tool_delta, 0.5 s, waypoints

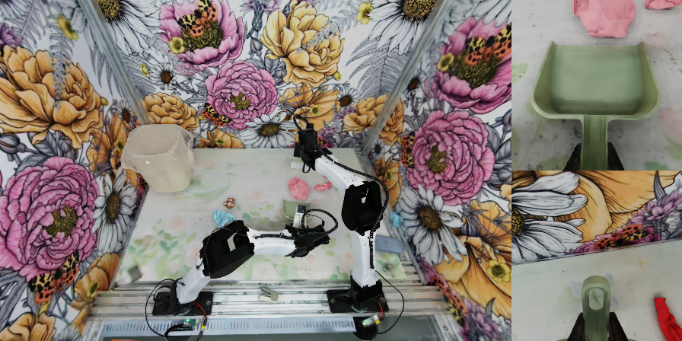R 229 709 726, 14 56 82, 99 -1 -16, 18. L 171 840 395, 10 66 74, 99 2 -16, 19. Camera 884, 0 77 64, 100 0 0

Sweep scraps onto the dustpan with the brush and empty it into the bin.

R443500532500500500482 L488507511500500500481
